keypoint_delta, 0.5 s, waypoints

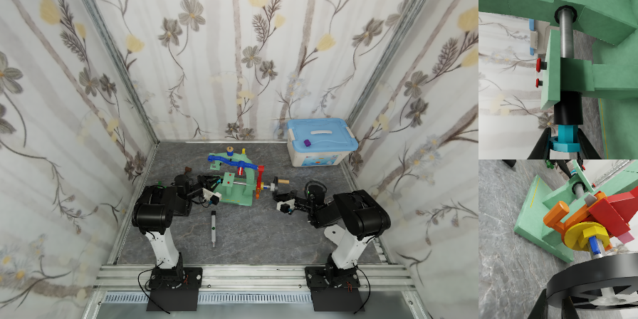R 174 828 442, -87 26 43, 10 -75 66, 13. L -105 789 514, 81 16 57, -4 98 -21, 24. Camera 897, 0 78 63, 100 0 0

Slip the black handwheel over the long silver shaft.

R489499501501491509499511493 L501500500504487499503513493
